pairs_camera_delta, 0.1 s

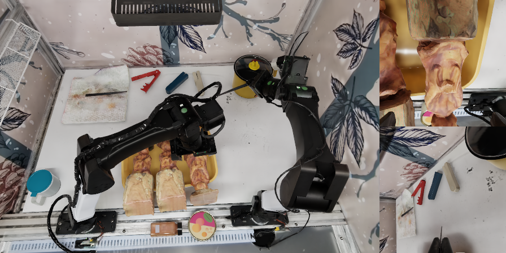R 212 -154 810, -45 -31 84, 67 50 55, 1. L 17 93 756, 12 52 85, 98 -17 -4, 86. Camera 883, 1 -50 -86

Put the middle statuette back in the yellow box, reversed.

R: position x=+0 y=+0 z=+0 rotation rx=+0.1 ry=-0.1 rz=-0.1 grip=-1 | L: position x=+10 y=-2 z=+10 rotation rx=+2.2 ry=-1.1 rz=+1.2 grip=-1
